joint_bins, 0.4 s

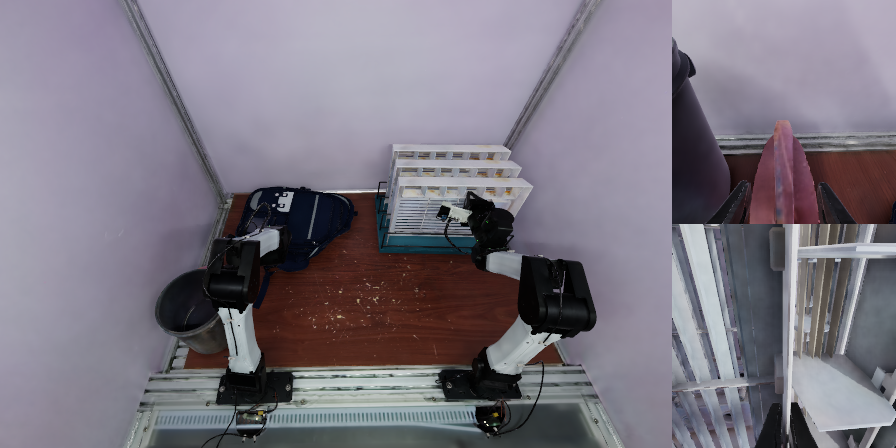R joints -8 99 48 51 -6 -90, 504 -362 230, 100 -5 0, 0 0 100, 3. L joints -7 115 72 -60 -74 -104, 339 427 118, 4 96 -28, 100 -5 0, 41. Camera -116 77 861, 63 0 -78, -1 -100 -1

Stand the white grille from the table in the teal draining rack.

129 128 128 131 129 127 101 128 128 128 128 128 128 123
